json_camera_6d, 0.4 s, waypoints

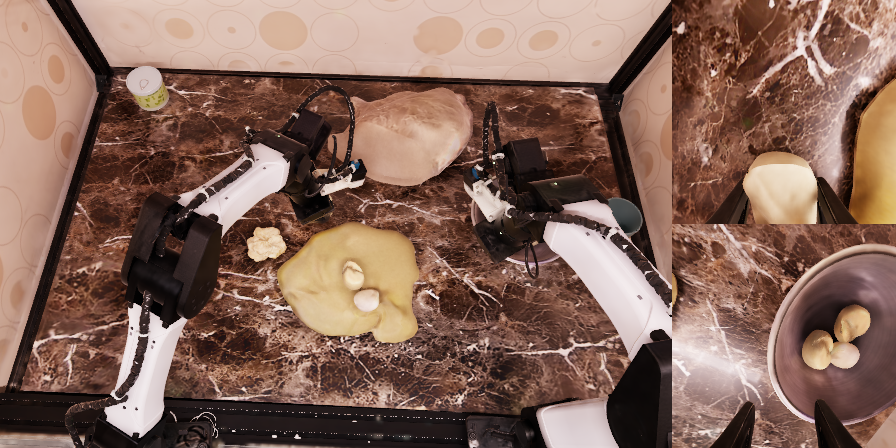R 275 24 814, 9 20 98, 87 -49 3, 45. L -33 -32 951, 25 32 91, 35 85 -40, 47. Camera 866, 0 -42 -91
{"right": {"position": [0.275, 0.024, 0.814], "rotation": [-0.488, -0.845, 0.219, 0.869, -0.495, 0.025], "gripper": 0.045}, "left": {"position": [-0.033, -0.032, 0.951], "rotation": [0.903, -0.417, -0.104, 0.347, 0.850, -0.396], "gripper": 0.047}}

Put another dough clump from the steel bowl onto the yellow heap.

{"right": {"position": [0.319, -0.021, 0.851], "rotation": [-0.293, -0.942, 0.162, 0.948, -0.309, -0.082], "gripper": 0.045}, "left": {"position": [-0.033, -0.034, 0.949], "rotation": [0.903, -0.417, -0.103, 0.348, 0.851, -0.394], "gripper": 0.044}}
